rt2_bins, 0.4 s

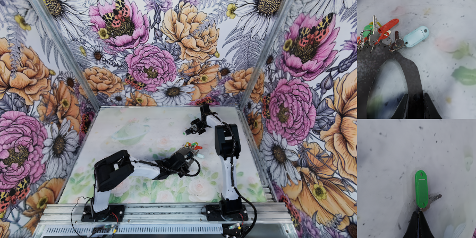R 497 -164 22, 23 50 -83, 74 46 48, 2. L 248 -122 14, 44 -59 -67, -83 -56 -4, 19. Camera -135 -71 885, 65 0 -76, -1 -100 0

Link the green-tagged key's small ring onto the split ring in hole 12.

0 114 145 148 136 165 92 255 126 132 131 127 127 121 255
